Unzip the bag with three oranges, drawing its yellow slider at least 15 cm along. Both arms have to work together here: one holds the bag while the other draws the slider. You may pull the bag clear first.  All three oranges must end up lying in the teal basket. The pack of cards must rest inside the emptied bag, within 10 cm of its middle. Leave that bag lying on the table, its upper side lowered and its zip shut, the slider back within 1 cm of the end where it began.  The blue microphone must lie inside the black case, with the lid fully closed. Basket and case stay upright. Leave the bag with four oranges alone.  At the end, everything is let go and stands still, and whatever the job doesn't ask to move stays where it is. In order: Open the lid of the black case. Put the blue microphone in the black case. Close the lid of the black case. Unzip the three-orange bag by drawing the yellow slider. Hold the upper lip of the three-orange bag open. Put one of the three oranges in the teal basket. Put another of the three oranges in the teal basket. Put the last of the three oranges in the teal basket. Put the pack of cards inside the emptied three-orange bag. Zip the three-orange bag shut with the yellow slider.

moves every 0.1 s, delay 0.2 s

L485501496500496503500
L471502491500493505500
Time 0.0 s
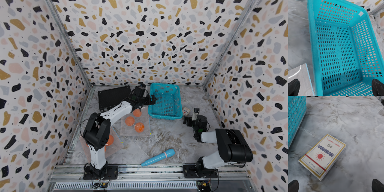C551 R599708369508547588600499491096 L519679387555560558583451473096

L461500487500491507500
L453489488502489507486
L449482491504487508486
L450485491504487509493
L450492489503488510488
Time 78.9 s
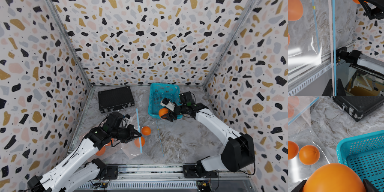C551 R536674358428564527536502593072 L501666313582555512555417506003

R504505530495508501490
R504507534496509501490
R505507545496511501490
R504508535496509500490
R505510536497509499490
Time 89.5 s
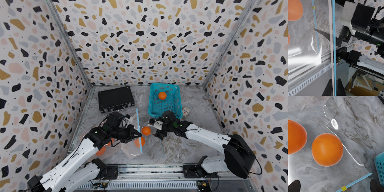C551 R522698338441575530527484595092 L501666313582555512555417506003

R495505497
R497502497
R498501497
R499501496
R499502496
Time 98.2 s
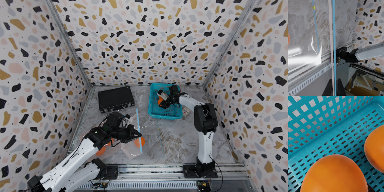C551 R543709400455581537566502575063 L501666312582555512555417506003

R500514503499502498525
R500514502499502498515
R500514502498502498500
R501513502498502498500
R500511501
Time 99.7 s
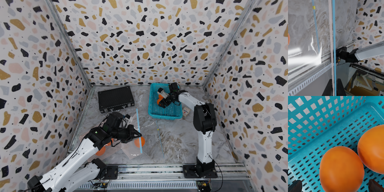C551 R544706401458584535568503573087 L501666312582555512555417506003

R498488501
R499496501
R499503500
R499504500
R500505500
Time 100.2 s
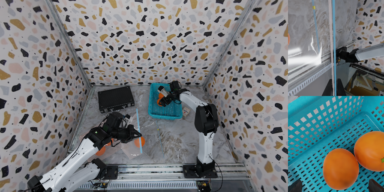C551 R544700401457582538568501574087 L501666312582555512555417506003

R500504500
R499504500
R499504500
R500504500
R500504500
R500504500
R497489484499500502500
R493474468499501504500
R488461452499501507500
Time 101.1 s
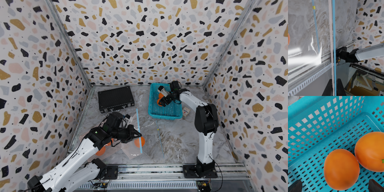C551 R543700401456582538568502573087 L501666312582555512555417506003

R484447445502501509500
R483450450503502509500
R486464454501502508500
R488477459499503507500
R489487460498503506500
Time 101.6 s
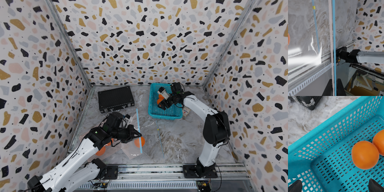C551 R538684382450577538568508573087 L501666312582555512555417506003

R488488459499503506500
R487485459501503506500
R487487459502503506500
R488490460502504506500
R490494462502504506500
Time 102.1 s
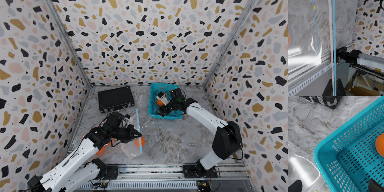C551 R531680364444575535567516572087 L501666312582555512555417506003

R490499463502505505500
R490501465502505505500
R490503465502505505500
R491505467502506505500
R492508468503506506500
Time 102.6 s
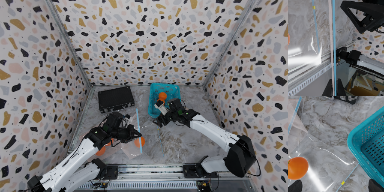C551 R525681345440572534566521572087 L501666312582555512555417506003

R492509469503506506500
R491511470503507506505
R490511472503507506505
R490512473503507507500
R491515476503508507500
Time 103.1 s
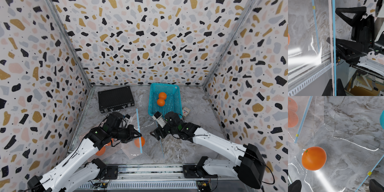C551 R520687327436570532565526572092 L501666312582555512555417506003

R491515478503508508500
R491513482503508508500
R493507490504508508500
R491505500504508508500
R490504506504507508500
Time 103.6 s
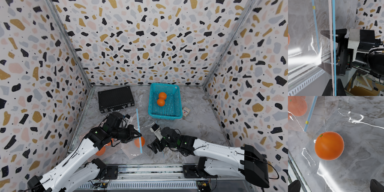C551 R517696313434569531565530570092 L501666312582555512555417506003

R489506508504506507500
R491508506503505505500
R493506505503504504500
R494504505504504504500
R495505505504504504500
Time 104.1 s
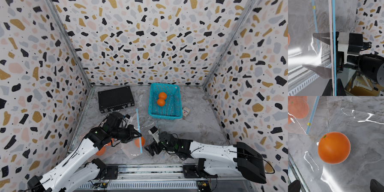C551 R512699313432566533565534568092 L501666312582555512555417506003

R496507505503504503500
R497507505503504503500
R498504505503503503500
R500502505504503502500
R501500505504503502500
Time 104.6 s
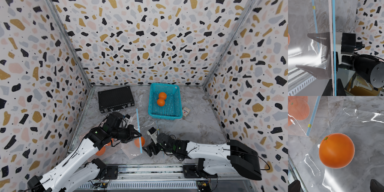C551 R510702313431564533565536567092 L501666312582555512555417506003

R502500504504503501500
R503501504503503501500
R504502505503503500500
R503501504503503500500
R502500503
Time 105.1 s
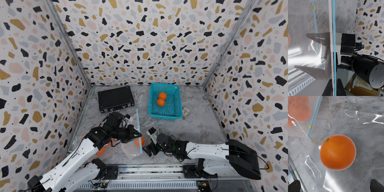C551 R510702313430563535565536567092 L501666312582555512555417506003

R501499502
hold
hold
hold
hold
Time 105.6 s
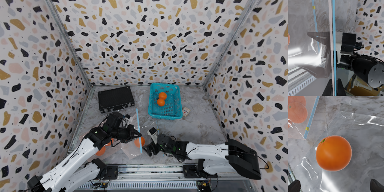C551 R510702314431562538567534566092 L501666312582555512555417506003

R489508504
R477517508
R476518509
R471512511
R466502514502499506500
R465501516502499507500
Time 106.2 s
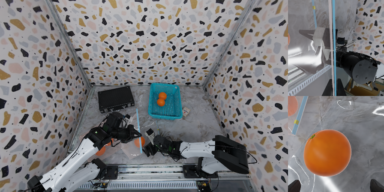C551 R507711315435567536568532566092 L501666312582555512555417506003

R469504514502499505500
R476502511501499505500
R479499509501499504500
R485496506501499504500
R489495505500499503500
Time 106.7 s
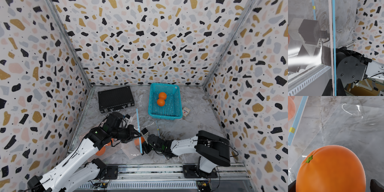C551 R498715319432564537567533566092 L501666312582555512555417506003

R492495503500499502461
R493496503500499502461
R493496503500499502479
R493497503500499502484
R494497503500499501484
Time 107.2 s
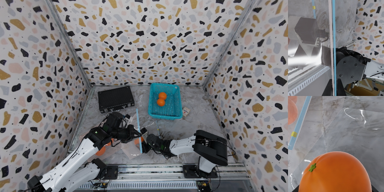C551 R497715320432563537567534566069 L501666312582555512555417506003

R496498502500499501484
R509480496
R522463489
R521465489
R518480491
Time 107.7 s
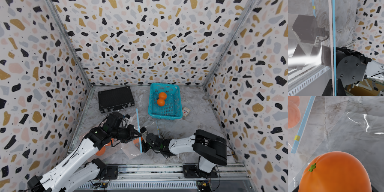C551 R496710320430561536566536567069 L501666312582555512555417506003

R515509493498500494490
R514522493496500491490
R512519494497500492490
R511516494498500493490
R509513495498500495490
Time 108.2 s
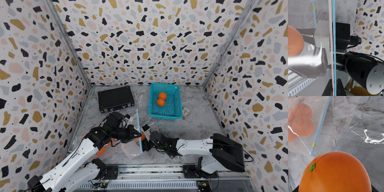C551 R498701319428558537564537567069 L501666312582555512555417506003

R506508497499500497490
R503503499
R500499500
R499498501
R499498501
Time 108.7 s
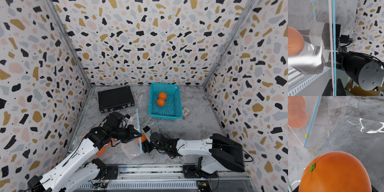C551 R501705318431563536566535566069 L501666312582555512555417506003

R499497501
R499497501
R499498501
R499498501
R499497501
R499498501
R499498501
R510491509499503500490
R520484517497506499490
R529478523495509498490
R524482517495506498490
R526479520492506496490
R531473526489508495490
R537463536488510494490
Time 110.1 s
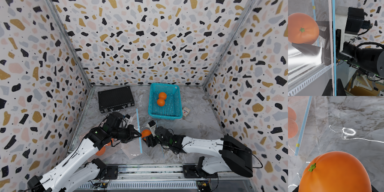C551 R510699326436564541573536558069 L501666312582555512555417506003

R539458538488510494490
R537464536486508492490
R537471534483507490490
R532482529483505489490
R527492523482503489490
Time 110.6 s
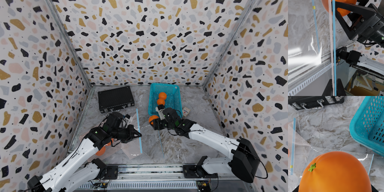C551 R524680348447570548584538538069 L501666312582555512555417506003

R525497517483502490490
R517500508486501492490
R517500511487501492490
R517501517487502492490
R519500527487504491490
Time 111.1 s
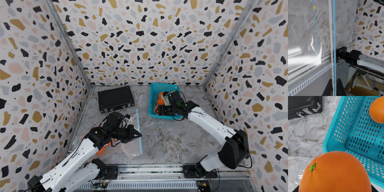C551 R533675360459581542591533526069 L501666312582555512555417506003

R517502519489503493490
R517510515488503491490
R518517516487503490490
R520521525487504488490
R519519517489504490490
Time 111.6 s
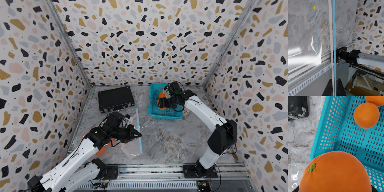C551 R538676373468588535594528517069 L501666312582555512555417506003

R518525511490503489490
R516529508490502488490
R515534514490503487490
R514528510491503489490
R514532505491503489490
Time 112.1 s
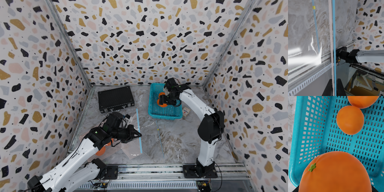C551 R543685382481594529598517509069 L501666312582555512555417506003

R513534502492502488490
R510532503494502489490
R508538500494502490490
R506540499495502491490
R505538498496502494490
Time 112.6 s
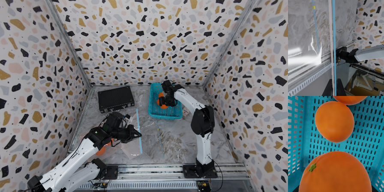C551 R547698386494597522600505506069 L501666312582555512555417506003

R503540496496501495490
R501534495496501497490
R499526496497501498490
R498517496
R499512495
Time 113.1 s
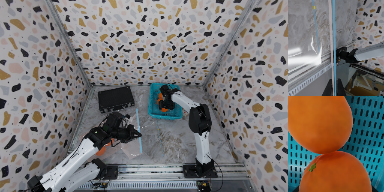C551 R548709386498598521600501505069 L501666312582555512555417506003

R500510494497501499520
R500510493496501498520
R501510492496501498515
R501509492496501498500
R501509492496500498500
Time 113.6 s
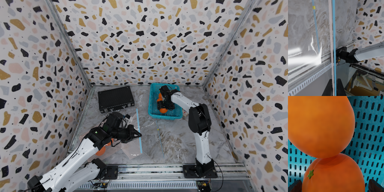C551 R548710387498597523600501505088 L501666312582555512555417506003

R501508492496500499500
R502482493496500499500
R502454495
R500454499
R499466501
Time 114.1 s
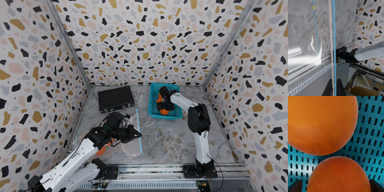C551 R548709385500598518600499504088 L501666312582555512555417506003

R502487494
R503492493
R500491498
R499491500
R499490501
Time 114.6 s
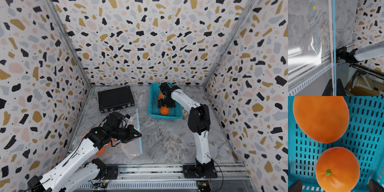C551 R548703385501599517600499504088 L501666312582555512555417506003

R499491502
R498491503503500501500
R498491503503500501500
R498492503
R499492503
R500493502
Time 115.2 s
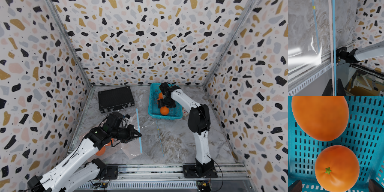C551 R548702385501599517600499505088 L501666312582555512555417506003

R500496502
R500499501
hold
R500502501
hold
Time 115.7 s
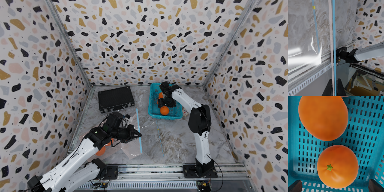C551 R548700385500598519600499504088 L501666312582555512555417506003

hold
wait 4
R501502499
R503483499499503500500
R504465499500507501500
R517452499500514502500
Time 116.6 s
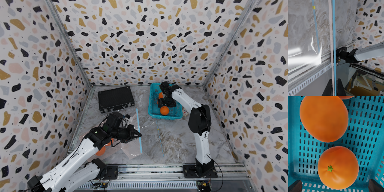C551 R548700385500598519600500504088 L501666312582555512555417506003

R532453495499520503500
R545467489495521502500
R553475489495521502500
R550479491496518503500
R546484491496515504494
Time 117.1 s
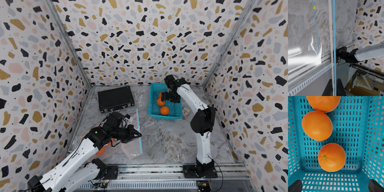C551 R557684386500597522599503484088 L501666312582555512555417506003

R544490491496514505494
R544495491495513506500
R544501492494513506500
R543505493493512506500
R542508493493512507500
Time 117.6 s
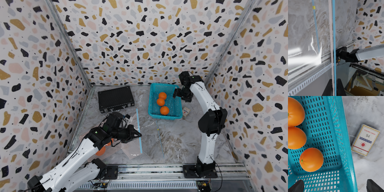C551 R577678386501598522593507464083 L501666312582555512555417506003

R540514494492512507493
R538521495492513508493
R536526497491512508500
R528539500489513509500
R520547504488513510500
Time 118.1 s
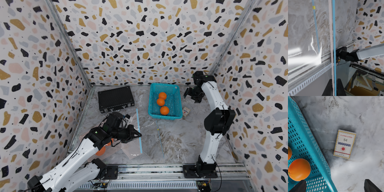C551 R595679386499598519584511447076 L501666312582555512555417506003

R513551506488512510500
R506539505491509508500
R500533505493507507500
R496528505494506506500
R495530505494506506500
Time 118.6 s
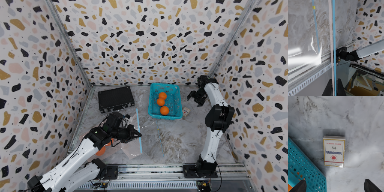C551 R601691387494599510575511435076 L501666312582555512555417506003

R495531504493506505500
R495527504494505505500
R496524503495504504500
R496521503495504504500
R496520503495503504500
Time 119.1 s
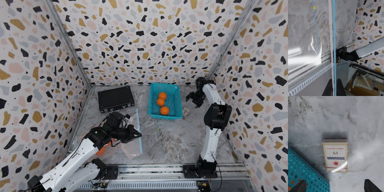C551 R600697389492599506570510430076 L501666312582555512555417506003

R496521502495503504500
R495521501495502504500
R496518500496502504500
R496516500496501504500
R496516499495501503500
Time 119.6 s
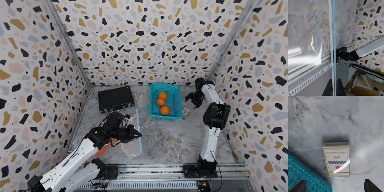C551 R600700390491599506568511427076 L501666312582555512555417506003

R497516498495500503500
R497515498495500503500
R497513499496500503500
R498511499497500502500
R498506498
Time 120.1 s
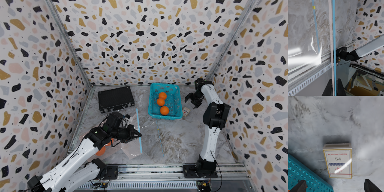C551 R600702390489599504567510427076 L501666312582555512555417506003

hold
hold
hold
hold
R499511499500502503500
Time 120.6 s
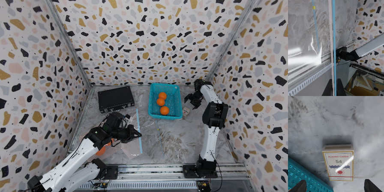C551 R599704390488599503567510427076 L501666312582555512555417506003

R497522500500504505500
R497529500500504505500
R498528503501503504500
R501523506502502502500
R502522505
R503520503
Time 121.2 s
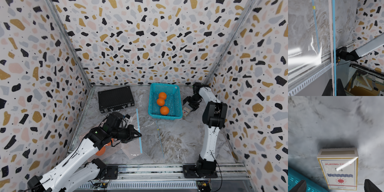C551 R597712389483599502565513425076 L501666312582555512555417506003

R503518501
R503512501
R503509500
R503507499
R503507499
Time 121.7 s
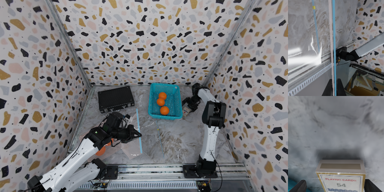C551 R597716390483598503565514425076 L501666312582555512555417506003

R503506498500501500470
R503506498500501500470
R502505499500501500484
R503502499
R502502499
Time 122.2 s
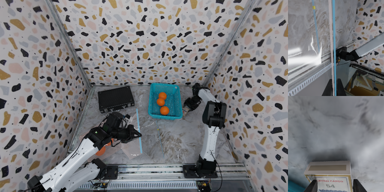C551 R597716390483598503564513424047 L501666312582555512555417506003

R501502499
R510483498
R519464496
R518465498
R513472498
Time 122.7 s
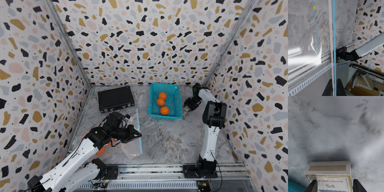C551 R599715390482598503563514424047 L501666312582555512555417506003

R504485494
R500489493499497499500
R499489496500497499500
R500489498501497499500
R500489499501497499500
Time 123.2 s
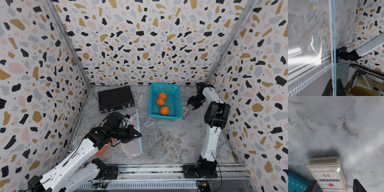C551 R603710389482598503561514422047 L501666312582555512555417506003

R500490501
R500491502
R500494501
R500495501
R500496501
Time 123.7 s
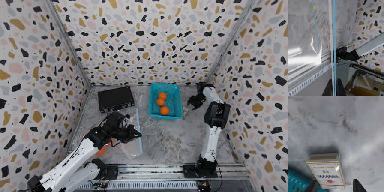C551 R603709389482598502563513424047 L501666312582555512555417506003

R500497501
hold
hold
hold
hold
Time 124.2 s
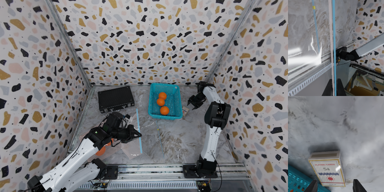C551 R603707389482598503564514424047 L501666312582555512555417506003

R491505503497501501520
R483509505494501502520
R484511504494501502512
R486526498491502503511
R490536492488503503511
R492537493489504503506
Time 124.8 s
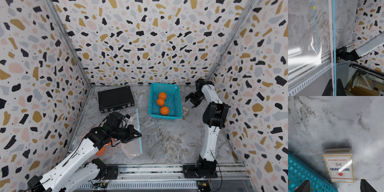C551 R598704393483598505566516426071 L501666312582555512555417506003

R495531494491503503500
R495527496493503502500
R497526496494502502500
R497528496494502502500
R497531496494502502500
